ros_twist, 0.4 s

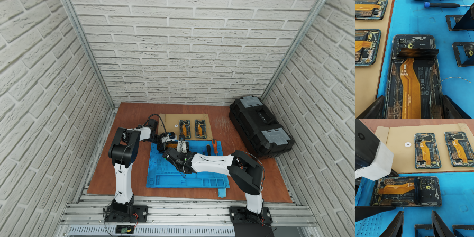R 312 40 83, 79 -1 -62, -1 -100 1, 40. L 376 102 20, 1 -75 -66, -100 0 -1, 77. Camera -123 71 894, 64 -1 -77, 1 -100 2

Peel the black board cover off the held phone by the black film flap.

right_twist: {linear: {x: -0.001, y: 0.000, z: -0.002}, angular: {x: 0.00, y: 0.00, z: 0.00}}
right_gripper: {position: 0.040}
left_twist: {linear: {x: 0.000, y: 0.000, z: 0.000}, angular: {x: 0.00, y: 0.00, z: 0.00}}
left_gripper: {position: 0.036}
